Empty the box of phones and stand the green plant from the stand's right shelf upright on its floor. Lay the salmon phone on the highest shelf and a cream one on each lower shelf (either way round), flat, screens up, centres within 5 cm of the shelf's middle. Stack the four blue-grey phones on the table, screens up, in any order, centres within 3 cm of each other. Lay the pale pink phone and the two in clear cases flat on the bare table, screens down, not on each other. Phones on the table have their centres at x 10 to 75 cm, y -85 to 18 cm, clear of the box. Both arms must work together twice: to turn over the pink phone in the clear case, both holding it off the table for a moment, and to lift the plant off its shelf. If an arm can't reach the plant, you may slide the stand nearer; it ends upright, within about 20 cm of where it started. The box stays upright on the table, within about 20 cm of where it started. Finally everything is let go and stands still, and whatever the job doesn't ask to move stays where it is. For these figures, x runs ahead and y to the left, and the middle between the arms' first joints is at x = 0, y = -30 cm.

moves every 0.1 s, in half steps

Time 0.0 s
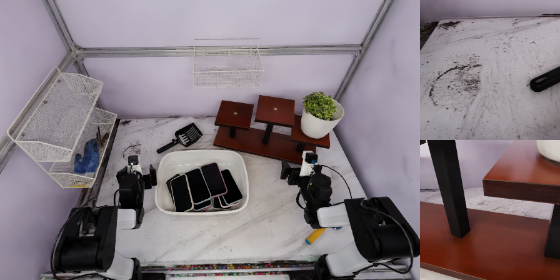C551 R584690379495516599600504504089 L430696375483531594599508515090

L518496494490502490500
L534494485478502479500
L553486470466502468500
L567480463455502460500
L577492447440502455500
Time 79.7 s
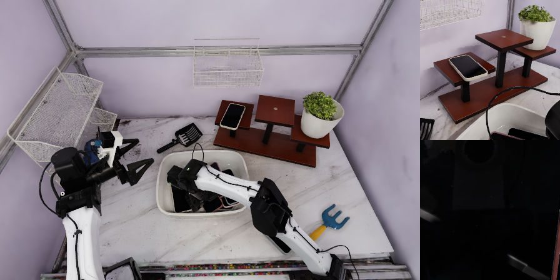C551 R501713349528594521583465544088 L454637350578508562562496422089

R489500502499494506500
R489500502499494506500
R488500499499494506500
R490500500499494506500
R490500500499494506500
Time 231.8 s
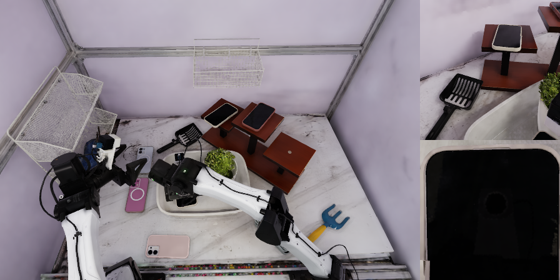C551 R479688346493591541598500518075 L443647355557522579582497442089

R600290444536532522490
R630324458534540524490
R643352473533546526490
R658400509521552525490
R657428541515554528490
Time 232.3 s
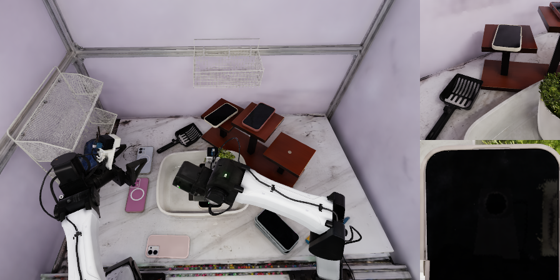C551 R503665336495586551600506499075 L443647355557522579582497442089

R654450572506554528490
R651462587501550525490
R644454573503540525490
R640446554507532524490
R642440542512526519490
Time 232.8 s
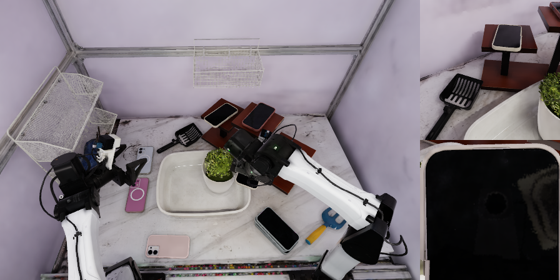C551 R537663352505588548593514465075 L443647355557522579582497442089

R643436539516524514490
R639454556510526502490
R632474571503526495490
R619506587490524490490
R606524596484522490490
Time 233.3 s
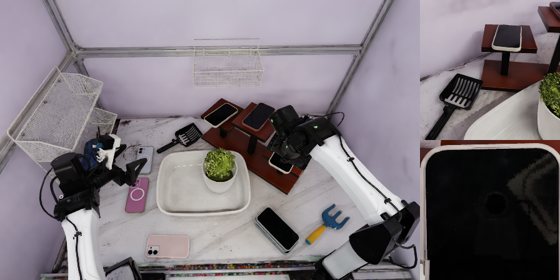C551 R566661366518589542582511444075 L443647355557522579581497442089

R586552588481516492490
R571568572483512494490
R538564541492504498490
R513556525
R498530512508496502490
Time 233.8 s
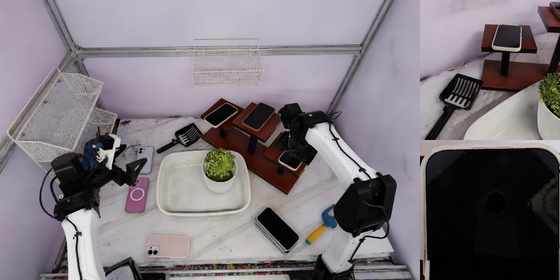C551 R579678375525593527576498436075 L443647355557522579581497442089

R491504512512496502490
R491498512512498502490
R494502511510500502490
R494506511510500502490
R494508511508500502490
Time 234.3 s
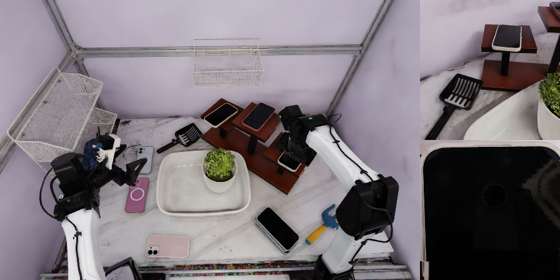C551 R579679375524593529577500436075 L443647355557522579581497442089

R494508511506500501490
R494508511
R494508511
R494508511
R494508511
R494508511
R494508511
R494508511
R494508511
R494508511
R494508511
R494508511
R494508511
R494508511506500501515
R494508511506500501515
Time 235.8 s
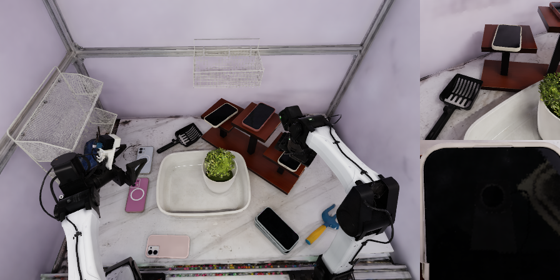C551 R579680376524592531577501437083 L443647355557522579581497442089

R494506509504500501511
R496504501
R497504497
R497504495
R500494492
R502484490
R504450482500500502500
R505416475
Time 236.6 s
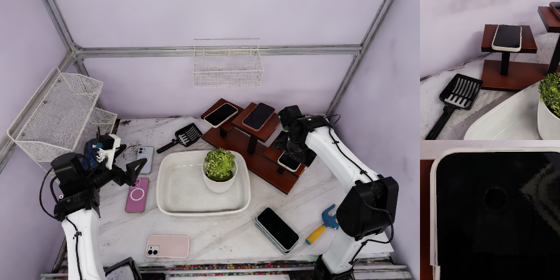C551 R578678377523592532578502437088 L443647355557522579581497442089

R512404441516500501500
R522408407530502502500
R521424390533502501500
R517414412540504502500
R512428462535504501500
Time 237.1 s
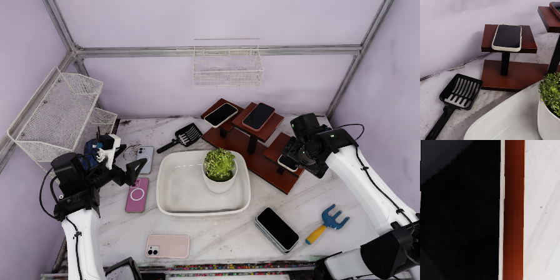C551 R579666361519588544578514439088 L443647355557522579581497442089

R513458486521506498500
R514474501511506496500
R512478501509504494500
R513478499509504494500
R513480499508504493500
